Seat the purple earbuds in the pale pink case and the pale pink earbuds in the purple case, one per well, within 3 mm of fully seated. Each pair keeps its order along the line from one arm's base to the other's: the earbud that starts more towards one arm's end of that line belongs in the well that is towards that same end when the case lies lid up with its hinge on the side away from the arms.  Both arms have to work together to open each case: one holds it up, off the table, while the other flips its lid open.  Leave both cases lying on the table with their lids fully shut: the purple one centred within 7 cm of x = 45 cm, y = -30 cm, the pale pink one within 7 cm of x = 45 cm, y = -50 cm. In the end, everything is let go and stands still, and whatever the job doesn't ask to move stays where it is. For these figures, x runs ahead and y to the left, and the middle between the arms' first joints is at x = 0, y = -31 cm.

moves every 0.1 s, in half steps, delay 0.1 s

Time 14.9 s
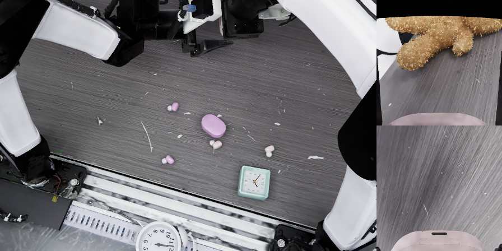C566 R517633369485590540509542409058 L519638370598516515508541409078

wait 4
L491498497
L482496495
L470496492
L459494487
L451490483
L448486480
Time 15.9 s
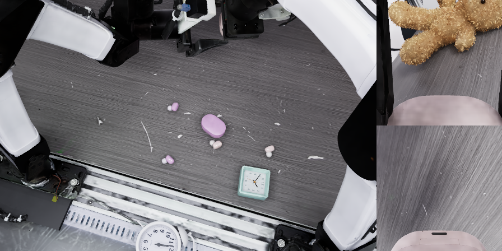C566 R517633369485591540509541409058 L514637370597516517509541409078

L441488478
L436492475
L444498475499506502500
L455502474497506503500
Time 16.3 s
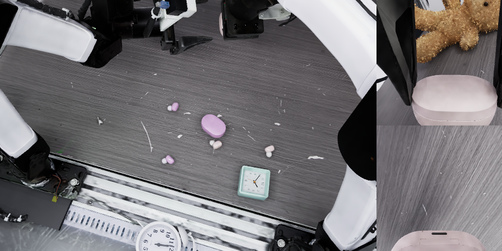C566 R517633369485591540509541409058 L505634370597514519511542410078

L474510476497508503500
L483516478495506506500
L490518482495506506500
L492518481495506506500
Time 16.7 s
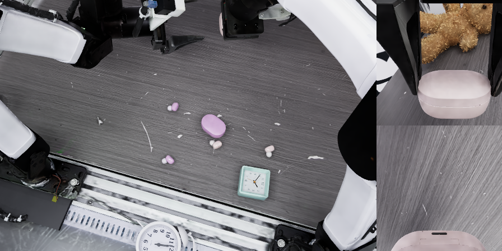C566 R517633369485591540509541409058 L503633369598513518510542410078

L493516483495504506500
L491516484495504506500
L492514488497504503500
L495508491
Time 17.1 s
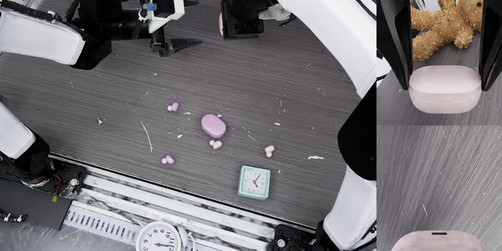C566 R517633369485591540509541409058 L502634367598515516508541409078

L499506496
hold
hold
hold
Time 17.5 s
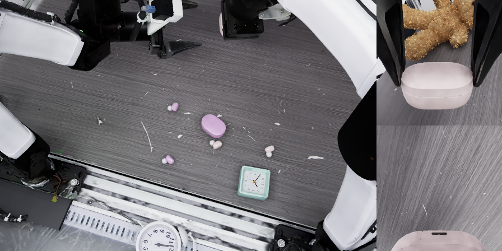C566 R517633369485591540509541409058 L502635367598515515507541409078

L514506506
L526512511500498500500
L544518516
L558514524501494498500
L559498528505492496500
L551488531507492494500
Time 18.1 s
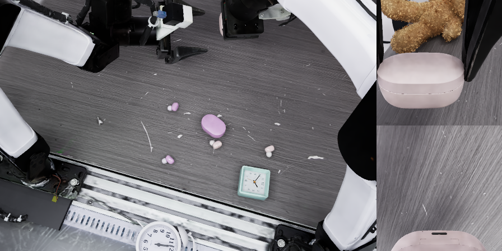C566 R517633369485591540509541409058 L508641367597519513505539408078

L542484529507492494500
L537486526507492494500
L534490521505492494500
L533488519505494494500
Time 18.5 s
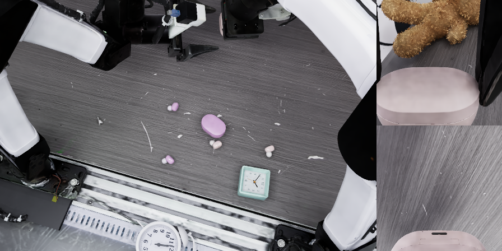C566 R517633369485591540509541409058 L513641369597518515507540409078

L527486519503494495500
L525486520503494495500
L527488519503494495500
L529492519503496495500
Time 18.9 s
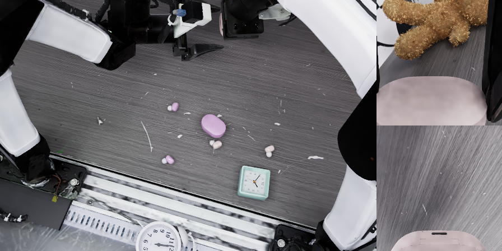C566 R517633369485591540509541409058 L515640370597518516507540409078

L525492515503496495500
L519488515503496495500
L517484514505496494500
L515484514504496493500
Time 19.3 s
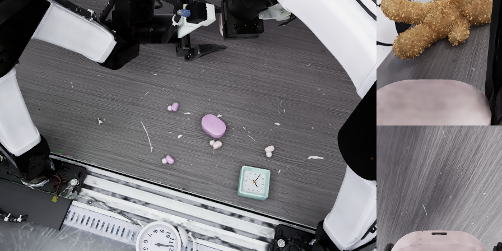C566 R517633369485591540509541409058 L516641370597518516507540409078

L515484514503496495500
L514486512503496495500
L512488511503496495500
L506494507
L504498505
